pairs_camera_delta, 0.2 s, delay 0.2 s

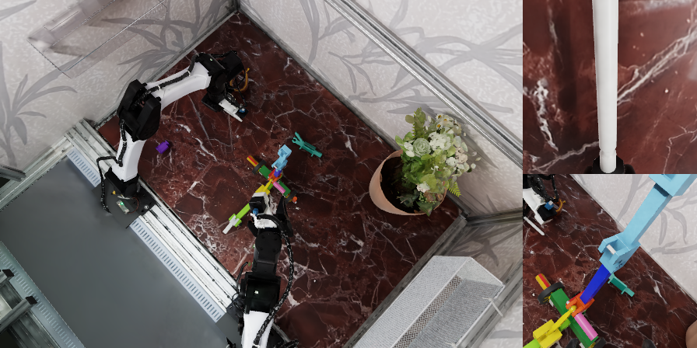R 35 71 893, 16 -79 59, 93 -8 -35, 36. L -144 -240 1211, -1 25 97, -58 79 -21, 15. Camera 1166, 0 -21 -98

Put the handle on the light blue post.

R: position x=+0 y=+0 z=+0 rotation rx=+0.0 ry=-0.1 rz=+0.0 grip=+1 | L: position x=+9 y=+29 z=-24 rotation rx=+1.5 ry=-4.2 rz=-20.8 grip=-15
